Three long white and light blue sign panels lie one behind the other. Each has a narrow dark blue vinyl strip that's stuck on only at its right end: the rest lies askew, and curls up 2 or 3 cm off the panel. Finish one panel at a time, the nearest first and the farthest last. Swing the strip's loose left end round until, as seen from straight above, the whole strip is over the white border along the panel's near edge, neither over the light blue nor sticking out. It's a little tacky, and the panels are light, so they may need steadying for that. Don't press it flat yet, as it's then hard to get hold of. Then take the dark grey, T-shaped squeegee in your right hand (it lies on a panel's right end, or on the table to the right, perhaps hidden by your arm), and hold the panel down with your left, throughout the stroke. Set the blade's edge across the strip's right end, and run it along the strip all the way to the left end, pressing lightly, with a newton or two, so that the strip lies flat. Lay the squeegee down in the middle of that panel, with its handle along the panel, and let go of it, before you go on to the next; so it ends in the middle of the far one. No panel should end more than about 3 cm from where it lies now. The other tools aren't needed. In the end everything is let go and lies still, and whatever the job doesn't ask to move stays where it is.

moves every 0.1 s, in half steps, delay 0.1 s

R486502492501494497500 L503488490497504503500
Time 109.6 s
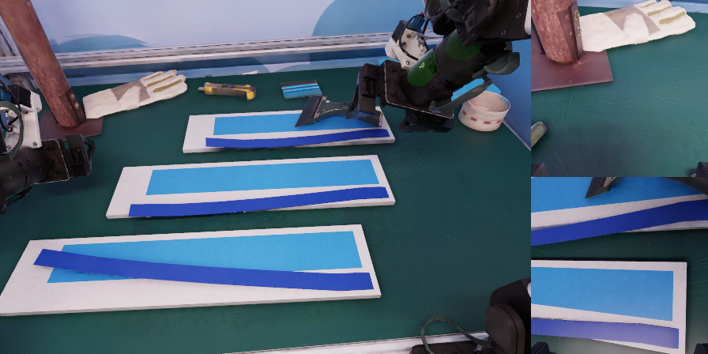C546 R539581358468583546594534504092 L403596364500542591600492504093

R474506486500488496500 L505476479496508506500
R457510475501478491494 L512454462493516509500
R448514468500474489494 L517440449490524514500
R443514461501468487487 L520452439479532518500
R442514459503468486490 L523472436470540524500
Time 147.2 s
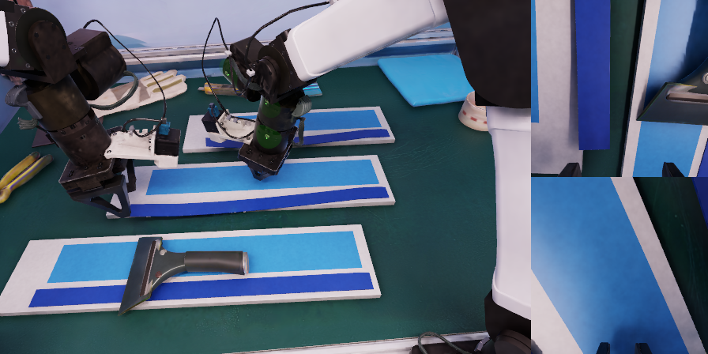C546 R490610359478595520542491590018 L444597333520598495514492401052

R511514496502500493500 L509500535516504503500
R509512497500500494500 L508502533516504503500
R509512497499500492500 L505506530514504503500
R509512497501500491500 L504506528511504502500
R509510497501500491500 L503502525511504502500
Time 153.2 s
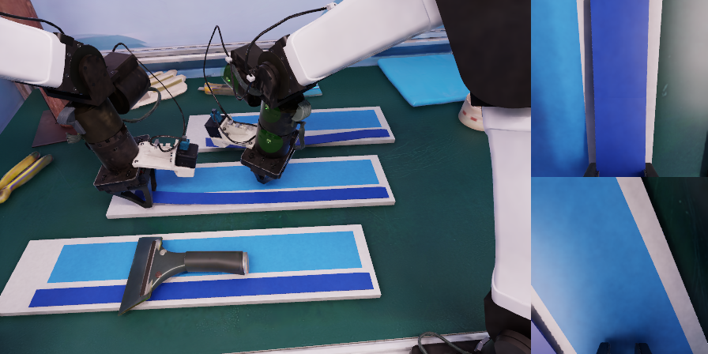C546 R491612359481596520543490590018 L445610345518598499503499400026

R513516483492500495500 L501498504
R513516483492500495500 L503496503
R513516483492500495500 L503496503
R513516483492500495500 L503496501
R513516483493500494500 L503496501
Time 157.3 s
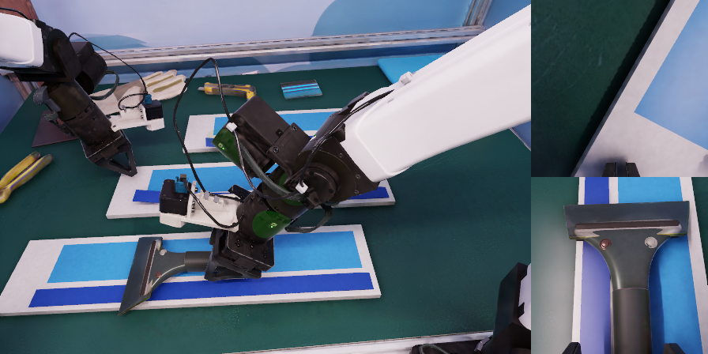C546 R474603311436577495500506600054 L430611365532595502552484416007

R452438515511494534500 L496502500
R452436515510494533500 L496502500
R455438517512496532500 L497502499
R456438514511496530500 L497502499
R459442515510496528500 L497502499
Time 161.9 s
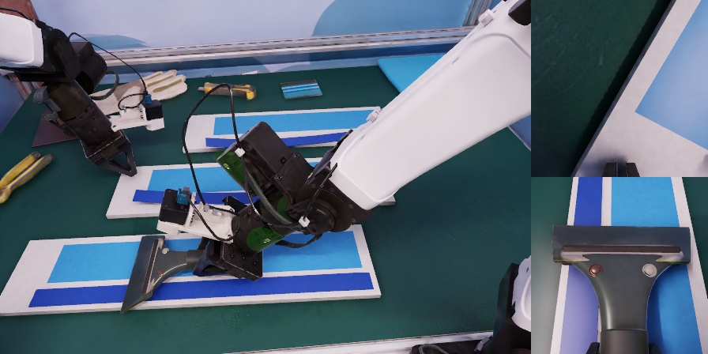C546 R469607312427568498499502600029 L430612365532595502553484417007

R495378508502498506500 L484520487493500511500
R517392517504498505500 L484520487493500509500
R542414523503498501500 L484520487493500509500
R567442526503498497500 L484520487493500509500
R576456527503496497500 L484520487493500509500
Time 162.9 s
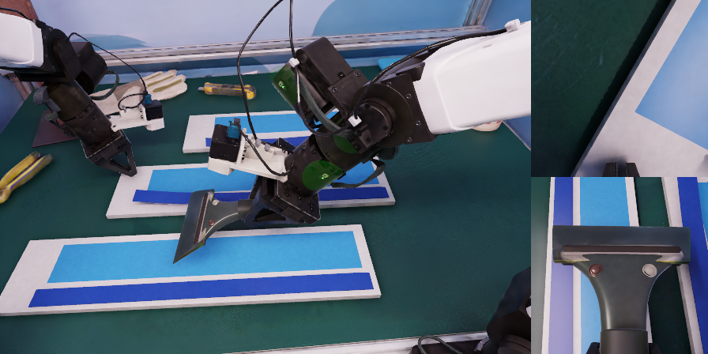C546 R489591322434575503506501600029 L430612365532595502553484417007

R573462514503488501500 L484520487493500511500
R569458515505486502500 L484520487493500511500
R566454516508486504500 L484520487493500509500
R564452519508486504500 L484520487493500509500
R566452516508486504500 L484520487493500511500
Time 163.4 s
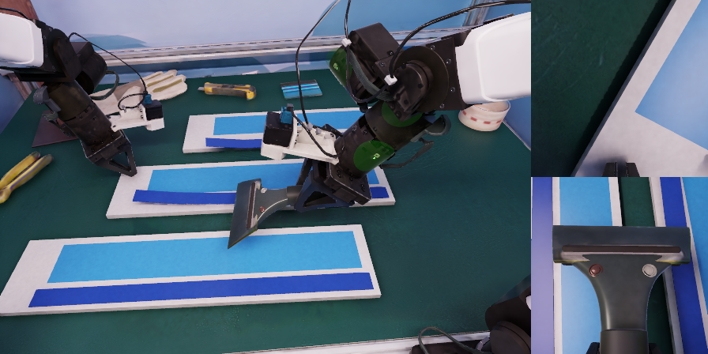C546 R506591328440580503507501600029 L430612365532595502553484417007

R568454516506486504500 L484520487493500511500
R567456514505486502500 L484522487493500509500
R566462512503486503500 L484520487493500509500
R564466513501486502500 L484520487493500509500
R566468512501488502500 L484520487493500509500
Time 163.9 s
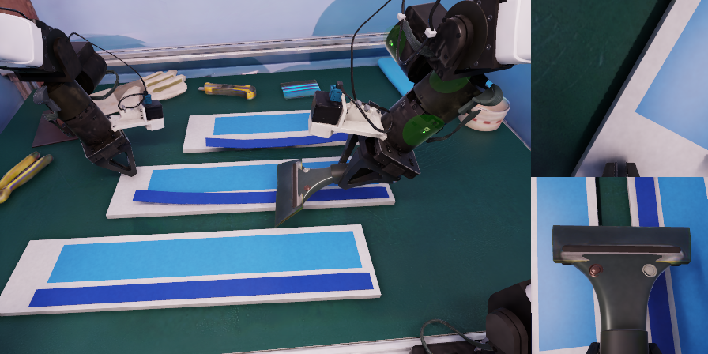C546 R522588335444583507507497600029 L430612365532595502553484417007

R565468510501488502500 L484520487493500509500
R565468510501488502500 L484520487493500509500
R566468512501490502500 L484520487493500509500
R566470512500490500500 L484520487493500509500
R568472511502490499500 L484520487493500509500
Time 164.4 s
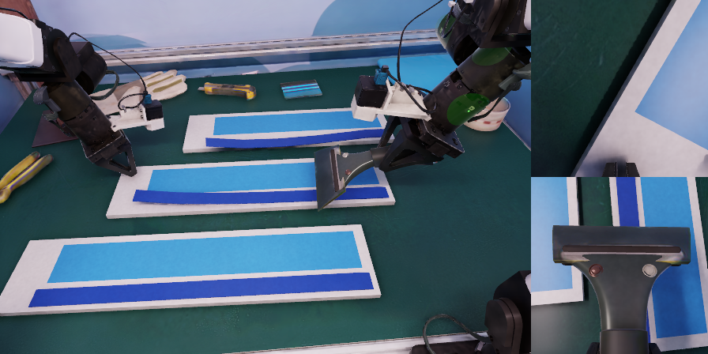C546 R538587342447585507507496600029 L430612365532595502553484417007

R570472511501490497500 L484520487493500509500
R574474509499492496500 L484520487493500509500
R574474509499492496500 L484520487493500509500
R571474508499494496500 L484520487493500509500
R570478506499494496500 L484520487493500509500
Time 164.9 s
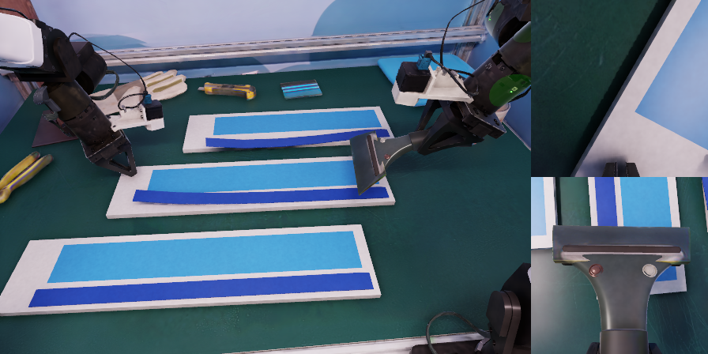C546 R555586349452587509507493600029 L430612365532595502553484417007

R564480506497492497500 L484520487493500509500
R544482499496492500500 L484520487493500509500
R521496494493490498500 L484520487493500509500
R504508488493490498500 L484520487493500509500
R498512488493490498500 L484520487493500509500
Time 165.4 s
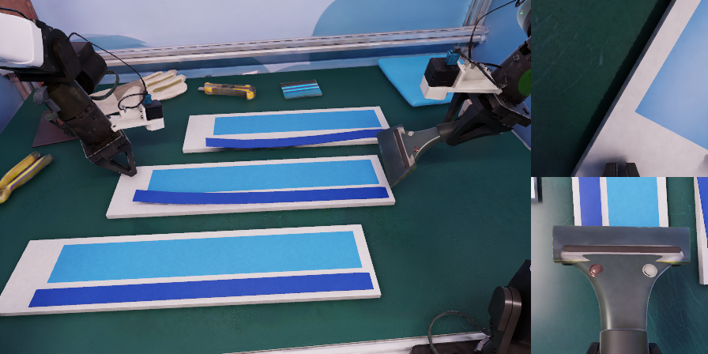C546 R565587353457590509505492600029 L430612365532595502553484417007

R499514492494492500500 L484522487493500509500
R495510491494492502500 L484520487493500509500
R491508488494492502500 L484520487493500509500
R487506488494492502500 L484520487493500509500
R486508486494492502500 L484520487493500511500
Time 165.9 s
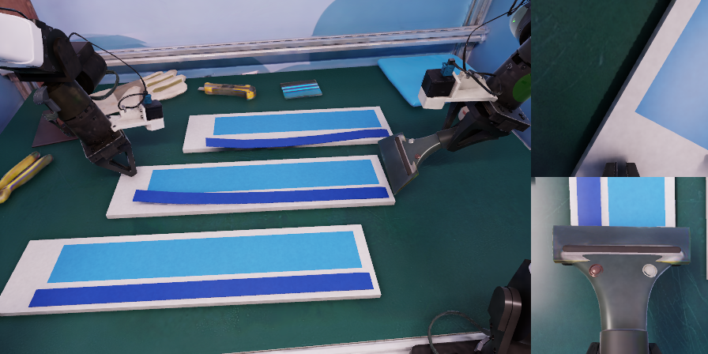C546 R567591355460591507502493600029 L430612365532595502553484417007

R486510486492494503500 L484520487493500509500
R488512485493494505500 L484522487493500509500
R487506483493494505500 L484520487493500509500
R487500483493496505500 L484520487493500511500
R489494481494496507500 L484520487493500509500
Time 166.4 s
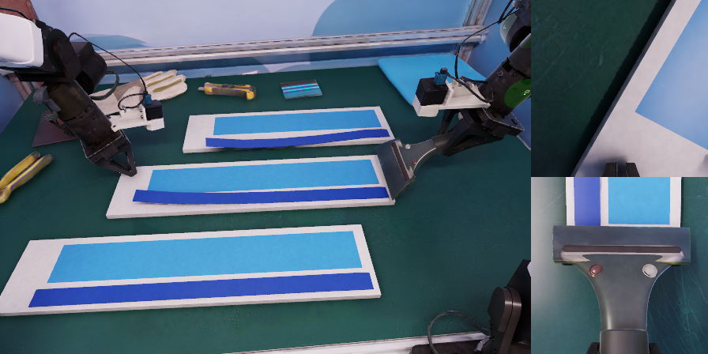C546 R566594355461592506499493600029 L430612365532595502553484417007

R489492481494496507500 L484520487493500509500
R488492479492496507500 L484520487493500509500
R488492479492496507500 L484520487493500509500
R489492481492498507500 L484520487493500509500
R490492484494498507500 L484520487493500509500
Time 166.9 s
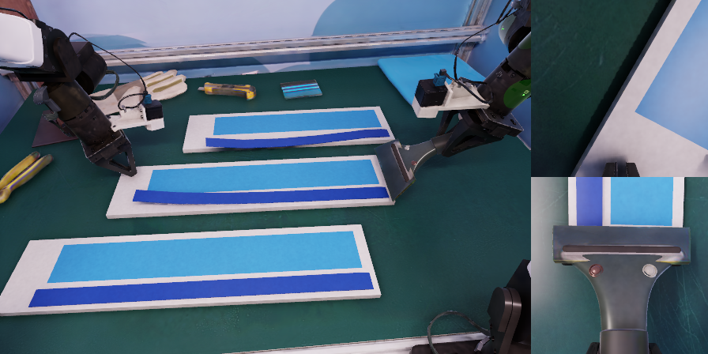C546 R566594355461592505498494600029 L430612365532595502553484417007

R492492490496500506500 L484520487493500509500
R494492496 L484520487493500509500
R496494501 L484520487493500509500
R498494505 L484520487493500509500
R500494506 L484520487493500509500
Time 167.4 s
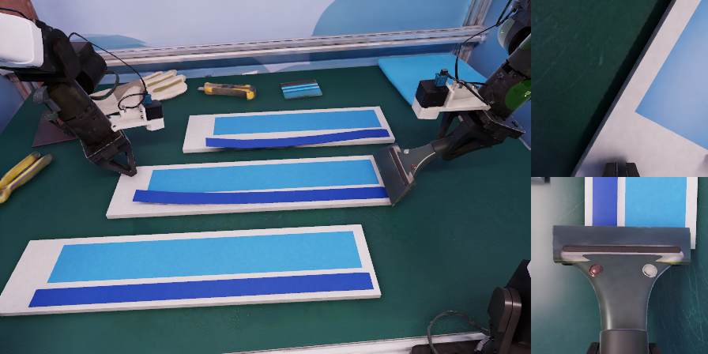C546 R565594352459591502497497600029 L430612365532595502553484417007

R500496506 L484520487493500509500
R502496506 L484520487493500509500
R501498504 L484520487493500509500
R501498504 L484520487493500509500
L484520487493500509500
L484520487493500509500
L484520487493500509500
L484520487493500509500
R499514503 L484520487493500509500
R496528501499500498500 L484520487493500509500
R498536501498502488500 L484520487493500509500
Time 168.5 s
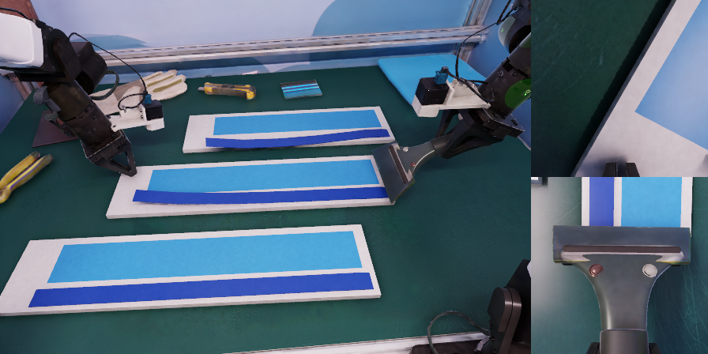C546 R565593354459591504498495600029 L430612365532595502553484417007

R500542496497502480500 L484520487493500509500
R504538492495502476500 L484520487493500509500
R511528494496504472500 L484520487493500509500
R516518496499504475500 L484520487493500509500
R519516495499502475500 L484520487493500509500
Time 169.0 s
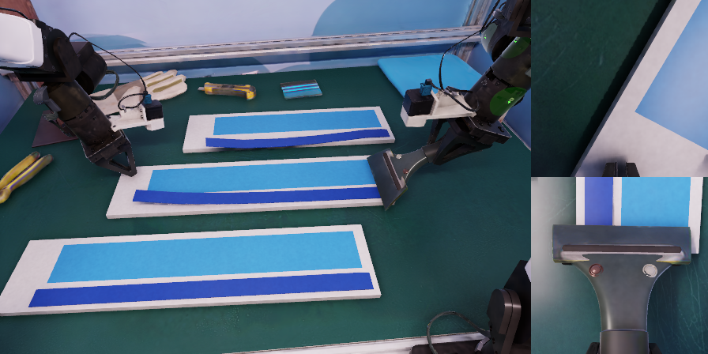C546 R562597353464593502497497600029 L430612365532595502553484417007

R511518496501502478500 L484520487493500509500
R500520496499502481500 L484520487493500509500
R481520494500502483500 L484520487493500509500
R466520493500502483500 L484520487493500509500
R451518495501502485500 L484520487493500509500
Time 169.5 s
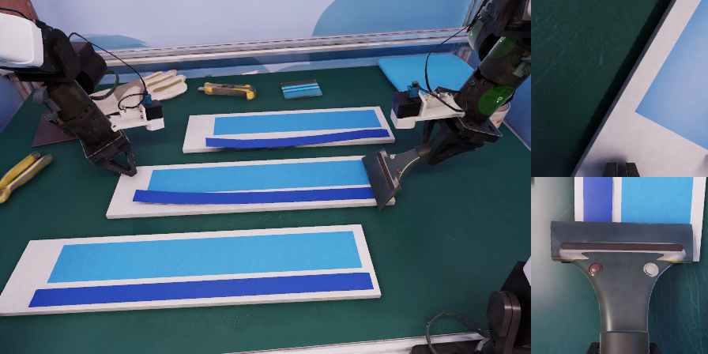C546 R559598353467595502497497600029 L430612365532595502553484417007

R445514495501504485500 L484520487493500509500
R441514496501506487500 L484520487493500509500
R441512496501508487500 L484520487493500509500
R440514499501510487500 L484520487493500509500
R441516501500510487500 L484520487493500509500
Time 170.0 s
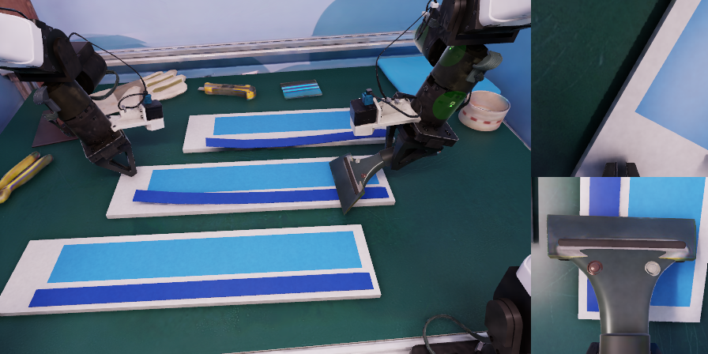C546 R543599352470595500494498600029 L430612365532595502553484417007

R439520503500510487500 L484520487493500509500
R439526508498510488500 L484520487493500509500
R438526510500510487500 L484520487493500509500
R436524513500510487500 L484520487493500509500
R438522512501510487500 L484520487493500509500
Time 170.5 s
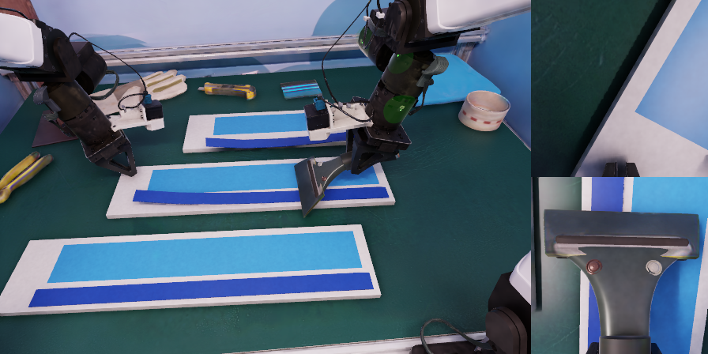C546 R527600352471596499494500600029 L430612365532595502553484417007

R438520510503510484500 L484520487493500509500
R438520510503510486500 L484520487493500509500
R438520510505510485500 L484520487493500509500
R438520510503510486500 L484520487493500509500
R438520512505510485500 L484520487493500509500
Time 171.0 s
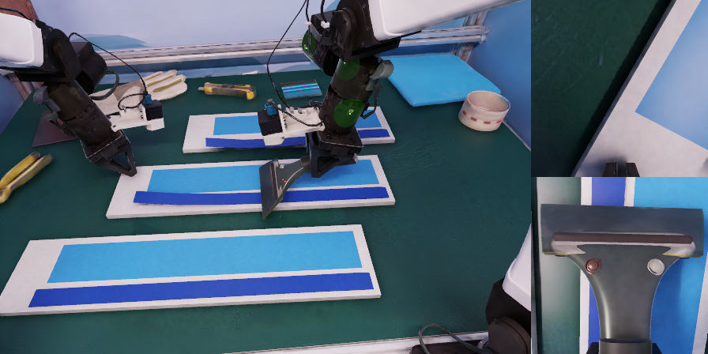C546 R511601351473596498494500600029 L430612365532595502553484417007

R436522511505510485500 L484520487493500509500
R437522508505510485500 L484520487493500509500
R438522510505510485500 L484520487493500509500
R438522510503508486500 L484520487493500509500
R439524508503508486500 L484520487493500509500
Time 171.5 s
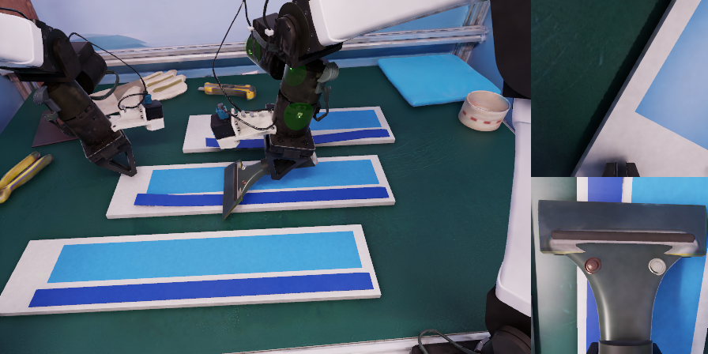C546 R494601351475597499495500600029 L430612365532595502553484417007

R440524505503508486500 L484520487493500509500
R441526502503508484500 L484522487493500509500
R441526502505508483500 L484520487493500509500
R442528504505508483500 L484520487493500509500
R443528502505508483500 L484520487493500509500
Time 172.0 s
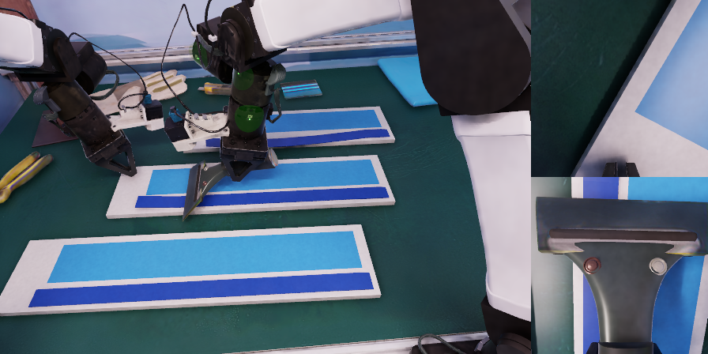C546 R478602351476597499495500600029 L430612365532595502553484417007

R443528502505508483500 L484520487493500509500
R443532502504508482500 L484520487493500509500
R443532502504508482500 L484520487493500509500
R443532502505508483500 L484520487493500509500
R462530501503506484500 L484520487493500509500
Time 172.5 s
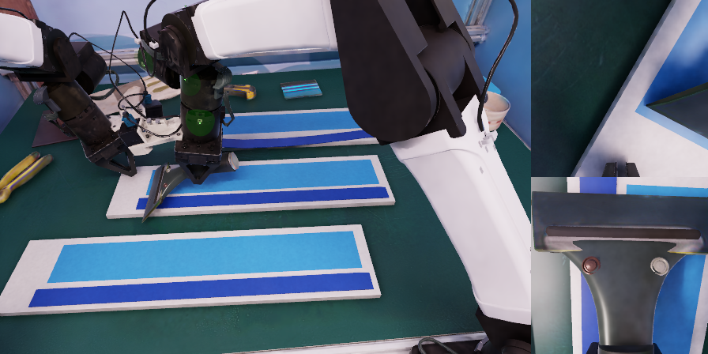C546 R461603351478598500495499600029 L430612365532595502553484417007

R478530499503506484500 L484520487493500509500
R498508501504506488500 L484520487493500509500
R509488501507506491500 L484520487493500509500
R518476504506506493500 L484520487493500509500
R524464506505504496500 L484520487493500509500
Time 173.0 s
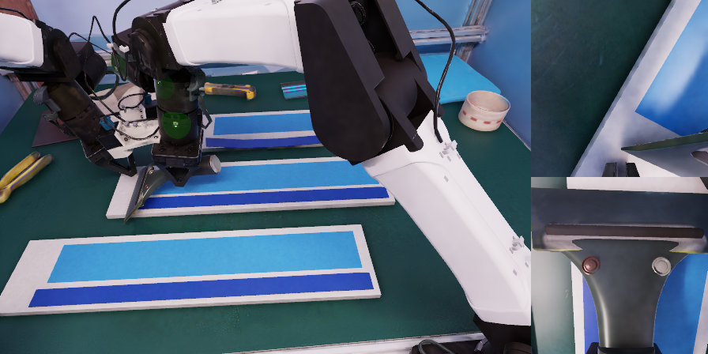C546 R456603350480598500497500600029 L430612365532595502553484417007

R539446509501504504500 L484520487493500509500
R551428511500502511500 L484520487493500509500
R567434514501502521500 L484520487493500509500
R574446522505502530500 L484520487493500509500
R574468522509500537500 L484520487493500509500
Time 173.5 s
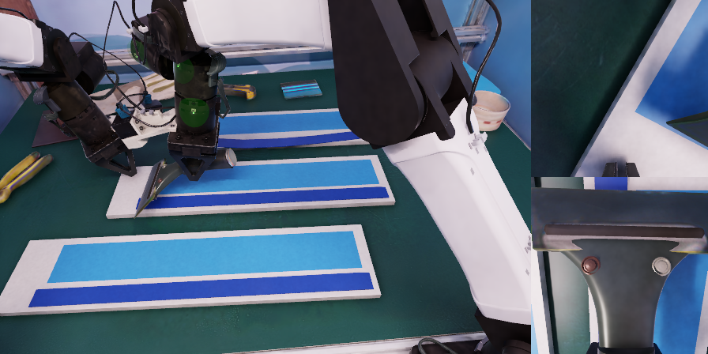C546 R468597349478597494500507600029 L430612365532595502553484417007

R560482525511496541500 L484520487493500509500
R551486528514494544500 L484520487493500509500
R540484532517494545500 L484520487493500509500
R521480528518494538500 L484520487493500509500
R510484526518494532500 L484522487493500509500
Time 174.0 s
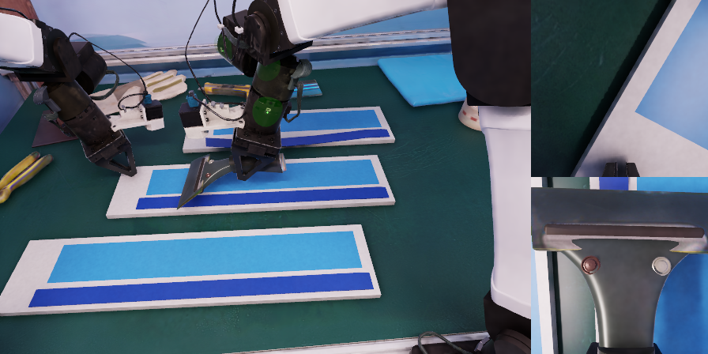C546 R484599349463593491502510599029 L430612365532595502553484417007

R503490525518494525500 L484520487493500509500
R507500519515494522500 L484520487493500509500
R511500517513496519500 L484520487493500509500
R508492521514496516500 L484520487493500509500
R501488519516496513500 L484520487493500509500
